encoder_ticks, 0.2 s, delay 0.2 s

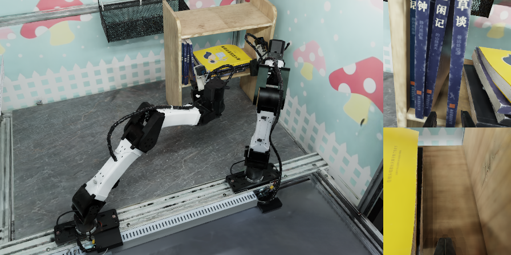R joints -35 84 62 -11 -27 -17, 395 -492 229, 87 -7 -49, -7 -100 2, 0. L joints -70 144 120 25 -73 -8, 358 -208 238, 100 6 0, 6 -99 15, 21. Camera -726 236 1018, 70 -28 -66, -36 -93 1
1644,3003,2749,1928,1745,1852,0,1248,3685,3411,2331,1215,1956,21

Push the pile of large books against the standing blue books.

1655,3029,2761,1960,1769,1864,0,1201,3613,3342,2334,1212,1965,30
